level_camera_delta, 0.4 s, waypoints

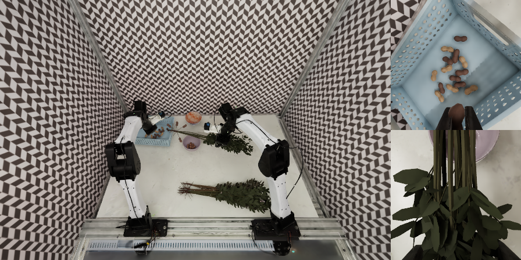R 112 746 524, -35 94 5, 20 2 98, 72. L -273 748 622, 10 88 46, 62 31 -72, 14. Camera 888, -2 78 63, 100 2 0

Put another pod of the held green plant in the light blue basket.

R499500501500500500496 L480539559509480498496
